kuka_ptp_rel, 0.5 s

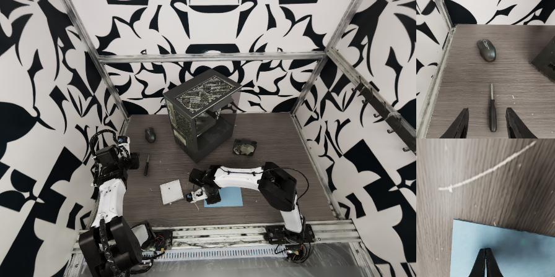R joints 63 119 82 -53 0 -39, 175 30 19, 0 -1 -100, 98 20 0, 3. L joints 25 67 41 -9 18 15, 341 393 174, 81 0 -59, 0 -100 0, 45. Camera -105 68 887, 60 -4 -80, -5 -100 1

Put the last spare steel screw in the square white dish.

R: PTP_REL {A1 0.94, A2 -0.69, A3 8.82, A4 -7.18, A5 -0.79, A6 4.70}
R: GRIP(0.0)
